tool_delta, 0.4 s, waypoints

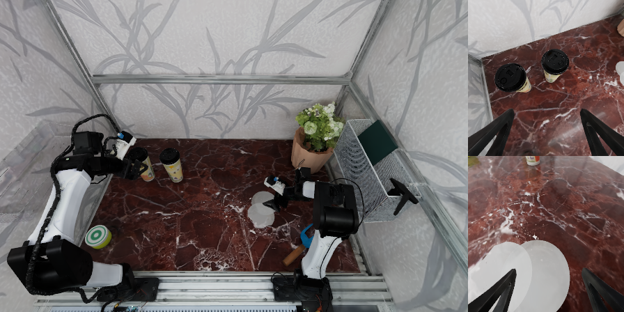R 161 856 486, -71 63 30, 38 -1 92, 94. L -370 627 487, 30 73 62, 91 -1 -42, 94. Camera 894, 0 77 64, 100 0 0

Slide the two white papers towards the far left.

R485498518501501501501 L501500500499500500501
